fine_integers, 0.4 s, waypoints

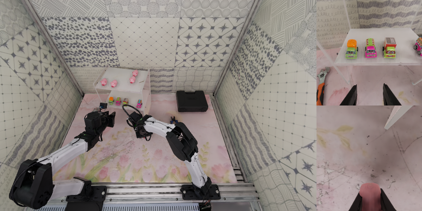R 333 14 47, 27 5 -96, 27 -96 2, 24. L 396 211 200, 92 -17 -35, -19 -98 -2, 40. Camera -119 -69 903, 63 -1 -77, -1 -100 1
33251,1445,4724,-30661,-4229,-4380,2442,39606,21142,19977,25021,-2558,17350,4010

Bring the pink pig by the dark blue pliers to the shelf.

33946,1978,5120,-30575,-3961,-5065,1894,39637,21061,20062,24910,-2477,17384,3899
